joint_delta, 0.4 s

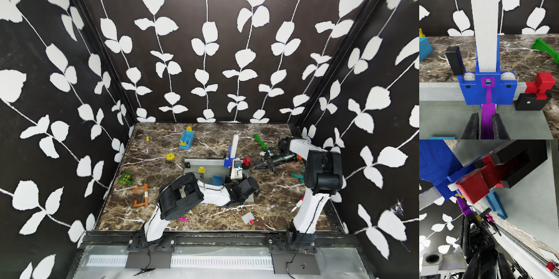R joints -3 115 79 -74 -60 8, 318 -177 124, -11 88 -46, -46 -46 -76, 15. L joints -67 118 67 10 -60 -37, 312 -67 108, 94 0 -33, 0 -100 0, 13. Camera -124 59 883, 63 0 -77, 1 -100 1

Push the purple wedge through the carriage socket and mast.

R500500500500500500499 L504503499515499512487
